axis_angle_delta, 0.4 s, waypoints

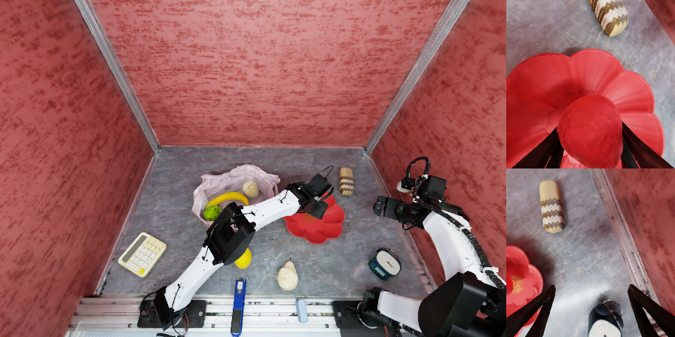R 290 -434 143, 45 -16 -88, -34 -94 0, 96. L 348 -195 63, 30 -47 -83, -61 -76 21, 63. Camera -51 59 798, 63 0 -77, 0 -100 1

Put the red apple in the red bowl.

right position: 0.0 0.0 0.0; rotation: 0.41 0.91 0.01 0.1
left position: 0.4 -1.3 -2.5; rotation: -0.17 -0.98 0.05 1.8; gripper: 6.0
